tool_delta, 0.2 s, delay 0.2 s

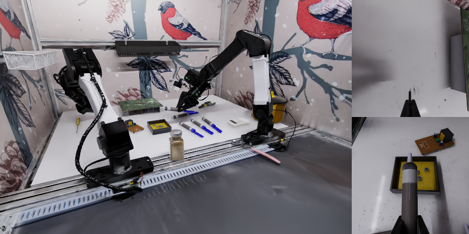R 16 298 865, -69 61 -38, -42 8 90, 18. L -439 341 952, 27 75 60, 80 -52 30, 3. Camera 390, 0 37 93, 100 0 0

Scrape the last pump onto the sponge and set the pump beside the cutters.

R498507503505505489482 L488499517490493490497
